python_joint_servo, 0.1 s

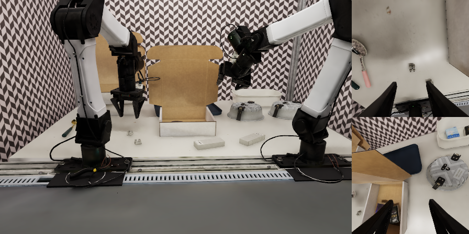R joints 33 73 52 -23 12 33, 327 -134 164, 69 21 -69, 2 -96 -28, 69. L joints -16 83 58 -63 -1 4, 235 238 78, 3 0 -100, -34 -94 -1, 55. Camera -633 101 340, 95 -3 -30, -4 -100 0
right.servo_j([0.570, 1.277, 0.916, -0.404, 0.202, 0.582])
right.gripper.move(0.069)
left.servo_j([-0.286, 1.452, 1.007, -1.091, -0.017, 0.063])
left.gripper.move(0.055)

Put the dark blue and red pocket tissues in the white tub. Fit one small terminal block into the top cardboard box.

right.servo_j([0.807, 1.373, 1.026, -0.610, 0.325, 0.864])
right.gripper.move(0.070)
left.servo_j([-0.285, 1.454, 1.009, -1.110, -0.014, 0.062])
left.gripper.move(0.056)
